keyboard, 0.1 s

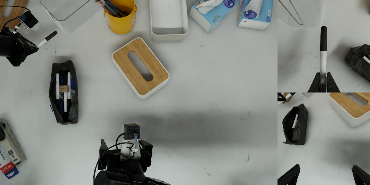R -35 743 36, -28 68 68, 95 28 11, 88. L -311 782 326, 42 85 31, 68 -6 -73, 9. Camera 868, 2 97 23, 100 -2 0

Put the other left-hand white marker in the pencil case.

L> x5
